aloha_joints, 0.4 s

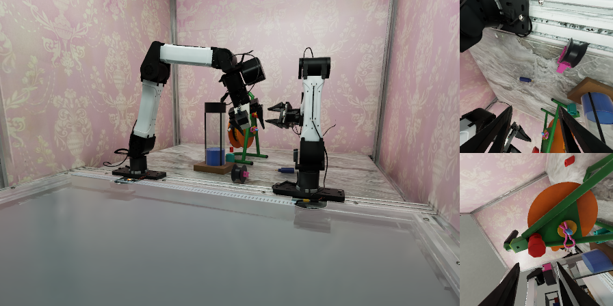R joints 6 105 50 61 -74 119, 380 -102 217, 18 98 0, -40 7 -91, 51. L joints -84 104 98 -63 -16 89, 88 -106 183, 30 -30 -90, -12 93 -35, 69. Camera -796 -343 273, 92 33 -19, 34 -94 0
[-1.467, 1.823, 1.713, -1.104, -0.283, 1.549, 0.74, 0.101, 1.826, 0.875, 1.071, -1.291, 2.085, 0.55]

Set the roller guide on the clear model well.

[-1.692, 1.922, 1.510, -1.149, -0.479, 1.598, 0.74, 0.101, 1.826, 0.875, 1.071, -1.291, 2.085, 0.55]
